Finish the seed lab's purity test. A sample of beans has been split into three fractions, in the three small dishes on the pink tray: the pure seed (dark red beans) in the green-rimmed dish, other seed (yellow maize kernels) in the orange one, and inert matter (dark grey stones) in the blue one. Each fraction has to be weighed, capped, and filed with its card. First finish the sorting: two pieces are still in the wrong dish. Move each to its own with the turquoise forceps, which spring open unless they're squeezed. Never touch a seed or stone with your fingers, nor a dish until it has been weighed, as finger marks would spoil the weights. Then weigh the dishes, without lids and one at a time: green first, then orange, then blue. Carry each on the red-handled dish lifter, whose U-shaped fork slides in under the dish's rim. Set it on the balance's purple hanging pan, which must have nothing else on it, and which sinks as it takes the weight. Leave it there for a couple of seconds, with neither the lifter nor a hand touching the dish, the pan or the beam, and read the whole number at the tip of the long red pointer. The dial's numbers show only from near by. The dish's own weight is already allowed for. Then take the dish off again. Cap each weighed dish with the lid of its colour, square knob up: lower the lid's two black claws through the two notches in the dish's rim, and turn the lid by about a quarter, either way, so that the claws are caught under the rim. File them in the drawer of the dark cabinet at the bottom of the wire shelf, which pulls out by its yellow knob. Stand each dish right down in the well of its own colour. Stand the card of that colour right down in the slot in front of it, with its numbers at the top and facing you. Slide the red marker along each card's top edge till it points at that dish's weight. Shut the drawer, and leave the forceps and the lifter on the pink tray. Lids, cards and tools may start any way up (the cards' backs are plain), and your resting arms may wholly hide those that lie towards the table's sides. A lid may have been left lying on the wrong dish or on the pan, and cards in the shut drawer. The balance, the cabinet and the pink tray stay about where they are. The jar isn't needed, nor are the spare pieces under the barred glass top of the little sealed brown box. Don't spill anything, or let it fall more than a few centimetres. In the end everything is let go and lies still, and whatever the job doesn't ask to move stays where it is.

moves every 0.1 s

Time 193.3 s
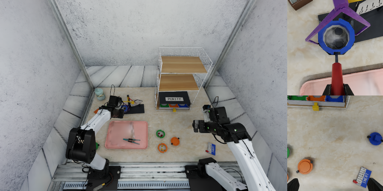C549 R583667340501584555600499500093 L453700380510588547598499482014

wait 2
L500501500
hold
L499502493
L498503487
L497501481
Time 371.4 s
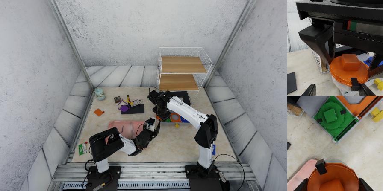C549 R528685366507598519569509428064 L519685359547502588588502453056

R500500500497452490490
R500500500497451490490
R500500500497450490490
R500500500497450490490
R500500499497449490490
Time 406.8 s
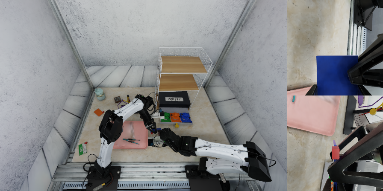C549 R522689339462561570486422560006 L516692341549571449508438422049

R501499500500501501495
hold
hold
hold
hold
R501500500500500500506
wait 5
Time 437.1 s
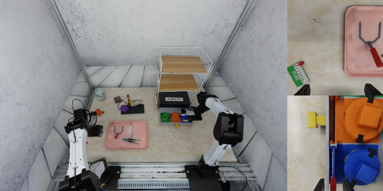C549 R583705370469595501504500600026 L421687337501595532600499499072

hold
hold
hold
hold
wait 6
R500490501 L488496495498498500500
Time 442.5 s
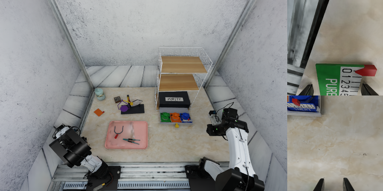C549 R603686338500594533600500500026 L390723322501600497591500541063

L500502504
L500502504
L500502504
L500502504502501500495
L500502504502501500495
L500502504502501500490
L501502504502501499490
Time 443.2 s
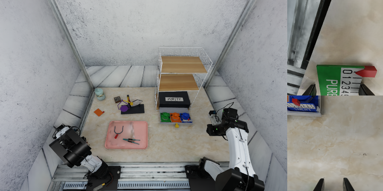C549 R603686338500594533600500500026 L389723323501600498591500541053

L501502503501501499490
L502502502501501499490
L502502502501501499490
L502502502501500499495
L502502502501500499495
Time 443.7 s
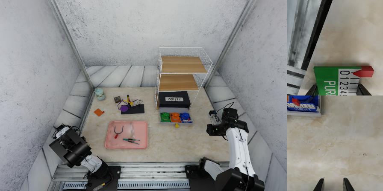C549 R603686338500594533600500500026 L389723323500600498591500541049

L502502502501500499495
L502502502501500499505
L502502502
L501502501
L502502501
L502502502
L502502502
L502502502
L502502502
L502502502
L502502502
L501502502
L502502501
L502502501
L502502502
L502498502
L502493502
L508478509501503499500
L513464517501505499500
L529455529501512500500
L542452538501516501500
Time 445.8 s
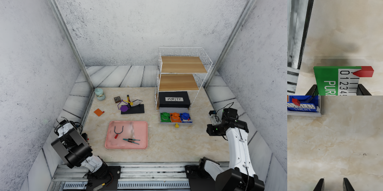C549 R603686338500594533600500500026 L394717330500600499595500531049

L557460536500520499500
L562467531498522498500
L563472527498524498500
L563473527499525499500
L564475526499527499500
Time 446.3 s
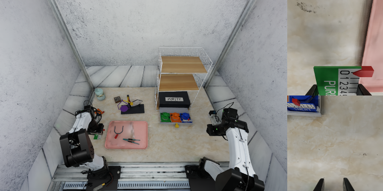C549 R603686338500594533600500500026 L419708345501600498600499492049

L564478525499528499500
L565482522498529499500
L566485520498530499500
L567487517499529499500
L567488516499529499500
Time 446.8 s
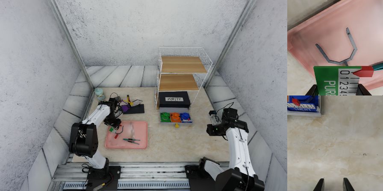C549 R603686338500594533600500500026 L447706355501600496587497450049

L568493512499528499500
L568497510499526499500
L561513502500523499500
L553526498500519498500
L533532498501512498500
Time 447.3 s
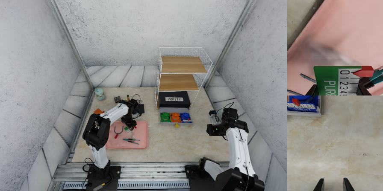C549 R603686338500594533600500500026 L473713357501600493565495424049

L516535500501506499500
L506524503502502499500
L504513506503501499500
L504503507504500498500
L502502506503500499500
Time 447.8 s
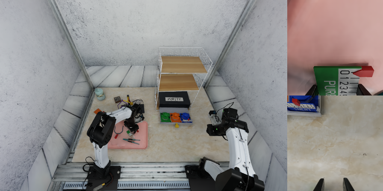C549 R603686338500594533600500500026 L475722355500600492563494422049

L502502506
L503502505
L503502505
L503502505
L502502506503500499526
L502502506503500499526
L501502506503500500516
L500500500500500500500
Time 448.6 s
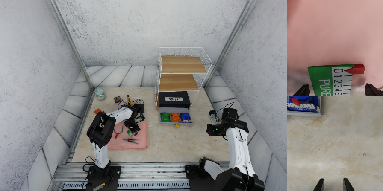C549 R603686338500594533600500500026 L476722354502600491562492422074

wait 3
L500495500
L500490500
L500485501
L500480502
L500469502502513499520
L500459502503525498520
L499458502504543498510
L498460502505556497500
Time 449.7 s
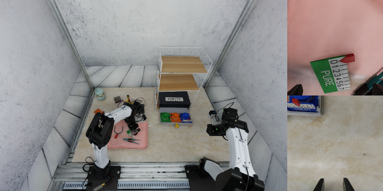C549 R603686338500594533600500500026 L477715355503600492541491409093

L494469502506564498500
L490477503506567499500
L489484505506569500500
L489489506506570500500
L490498505506569500500
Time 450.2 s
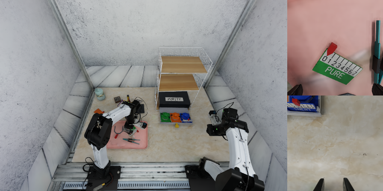C549 R603686338500594533600500500026 L475713357501600494463495407093

L492506504506568501500
L494503503505549501500
L497496505505530500500
L499490505504516500500
L498490502503508501500
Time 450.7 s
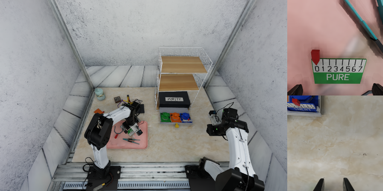C549 R603686338500594533600500500026 L474717358500600497425498434093

L496490500502504501500
L496490499501502501500
L497490499
L497491499
L498494499
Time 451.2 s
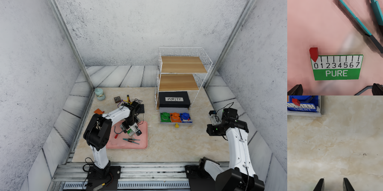C549 R603686338500594533600500500026 L473715358499600498422498437093

L499496500
L500497502
L501497503
L501498503
L501499502
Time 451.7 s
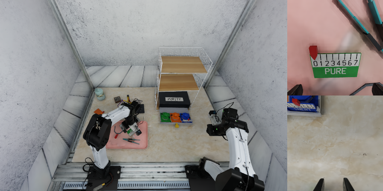C549 R603686338500594533600500500026 L473715358499600498423498437093

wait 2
L501507501
L501512501
L501516501
L500519500
L499519498
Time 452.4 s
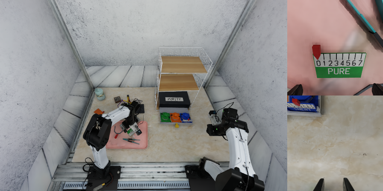C549 R603686338500594533600500500026 L474715359500600500423500437093

L499520498
L499522497
L498524496497499502500
L498524495497499502500
L498522495497499502500
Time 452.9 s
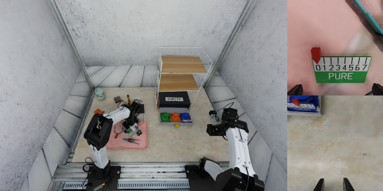C549 R603686338500594533600500500026 L474718360500600501423501437093

L498519496
L498517496497500502500
L498516495497500502495
L498515495497500502495
L497515494497500502494
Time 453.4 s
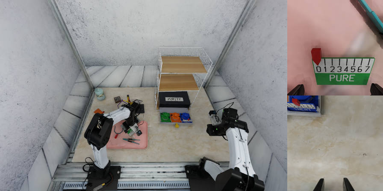C549 R603686338500594533600500500026 L474719360500600501423501437088

L497515494497500502500
L498512494497500501500
L499507497
L501502500
L501502499
L501502500500500500495
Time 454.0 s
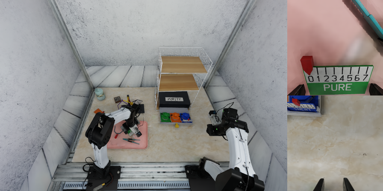C549 R603686338500594533600500500026 L473722359499600499423498437084

L501502500500500500495
L500502499500499500490
L499502498499499501490
L498501497499499501490
L498501497498499501490
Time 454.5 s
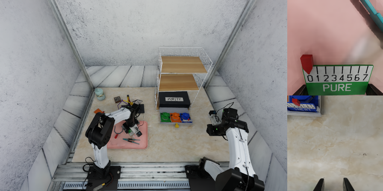C549 R603686338500594533600500500026 L474722359500600500423500436075

L497501497498500501495
L498501497498500501495
L498501496498500501495
L498501496498500501505
L498501497
L498501497
L498501497
L498501497
L498501497
L498501497
L499501497
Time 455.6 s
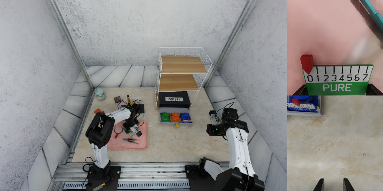C549 R603686338500594533600500500026 L474722359500600499423499436075

L499501497
L498501497
L499501497
L499501497
L499501497
L499501497
R483485498503500504500 L499496497
R466471496505500508500 L499491497
R443471493509499515500 L506474495500497497500
R430480489511500523500 L514457494502495493500
R423496485509502529500 L537445493507486480500
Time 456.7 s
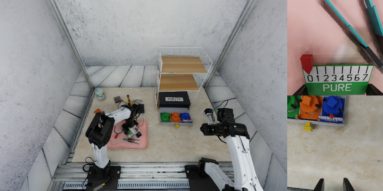C549 R586677337488588546599510508026 L472720354497600491426492433075

R423504486508503533500 L561435496513479468500
R429505493508503534500 L578435495515472458500
R436502500508505533500 L583444492511469452500
R441499505508506531500 L583451495507469451500
R443496507509506529500 L584449500506470451500
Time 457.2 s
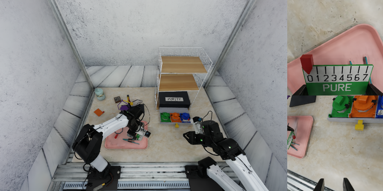C549 R559680329454573551588543518026 L491708343531595500454516413075

R447494510510507527500 L588443504507474452500
R449492513510508526500 L591436503507477453500
R452491516509509524500 L572440510508484461500
R453490518509509523500 L551445516509489469500
R456493523508509519500 L533451519510494476500
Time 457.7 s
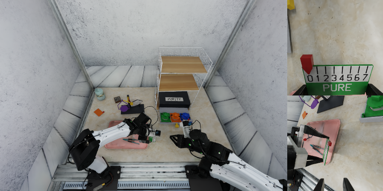C549 R539682328437556554575562523026 L511704338555583508480522404075

R458496526507508516500 L525454518511497480500
R472493523506507513500 L522456516512499482500
R483488517506506511500 L521457515512500483500
R492486510506504509500 L520461514512501485500
R496489507505503507500 L517471512510501488500
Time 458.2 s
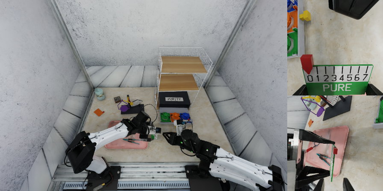C549 R530683333435549558570568521026 L514697340562577513485528405075

R498494505504502504500 L514480511507501492500
R499498504502502502500 L510486509506500494500
R499500503 L508489507504500496500
L505491505503500497500
L503494504
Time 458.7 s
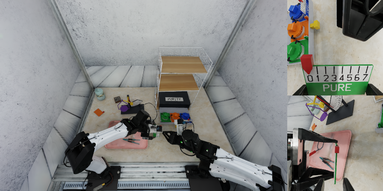C549 R530681334435545561569570521026 L517693342567572517487534407075

L501497502
hold
hold
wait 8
R495504503497499500500
R489508506494498500500
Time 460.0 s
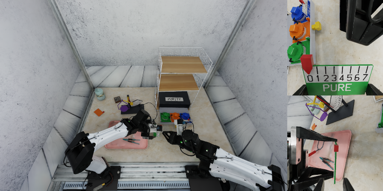C549 R529682334435546560569569521026 L517693342567572517487534407075

R490507506495498501500
R488502508497499502500
R487495509500499505500
R486493510502500505500
R489491509502500505500
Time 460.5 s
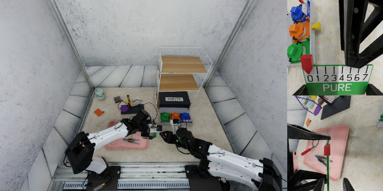C549 R526688336436552556571568517026 L517693342567572517487534407075

R491493508502500504500
R492492508502500504500
R491495508502500504500
R491497508501500503500
R492498508501500503500
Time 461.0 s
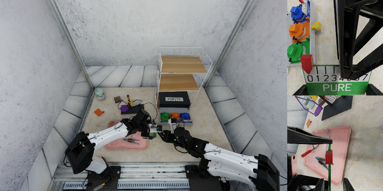C549 R523689338435551557570569518026 L517693342567572517487534407075

R494497507501500503500
R496495505501500503500
R497495504501500503500
R498496503
R498496503
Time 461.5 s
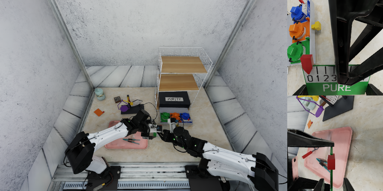C549 R522689339435550557569570518026 L517693342567572517487534407075

R499497503501500501495
R499498502500500501495
R499498501500500501492
R499498501500499501495
hold
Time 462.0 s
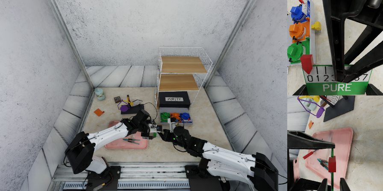C549 R522689340434549557568571518018 L517693342567572517487534407075

hold
hold
hold
R500499500501500499495
R500500500501500499495
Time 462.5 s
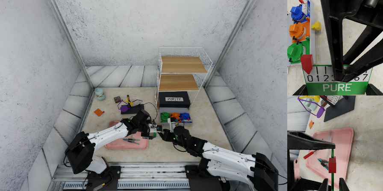C549 R522688340434549557568571518014 L517693342567572517487534407075

R500500500501500499494
R500499501501501500495
R500500501501501500495
R501499501501501500495
hold
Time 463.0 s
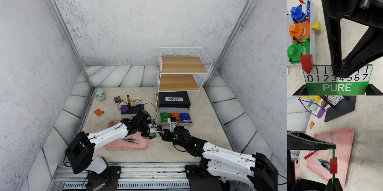C549 R522688340434548557568571519003 L517693342567572517487534407075

hold
hold
hold
hold
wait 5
L500500500500500500519
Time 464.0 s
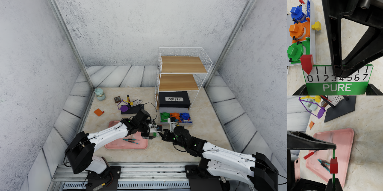C549 R522688340434548558568571519002 L517693342567572517487534407078

L500501500500500500519
L500501500500500500512
R498502498
R498502497
R498502497
R498502497 L492495496
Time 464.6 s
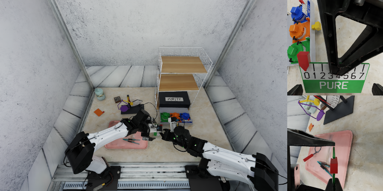C549 R523688341435548559568571518002 L517693343567572517487534407093

R498502497 L485489492
R499502498 L479482492
R499502499 L477482492
L484493493497502503500
L492500493497502503500
